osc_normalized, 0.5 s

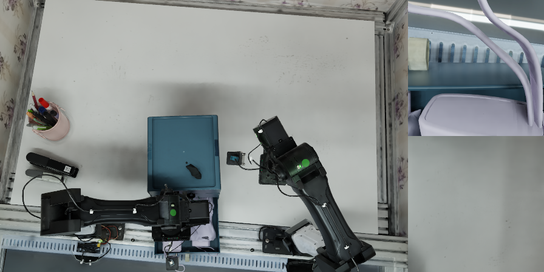R 181 -176 271, 22 12 -97, 97 1 22, 62. L -12 54 75, -27 -2 -96, -13 99 2, 48. Camera -83 -37 1455, 26 2 -97, 8 -100 0

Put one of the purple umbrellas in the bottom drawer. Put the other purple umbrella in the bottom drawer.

[-0.006, 0.002, 0.000, 0.001, 0.002, 0.005, -0.39, 0.157, 0.015, -0.096, 0.015, -0.205, -0.001, 0.94]
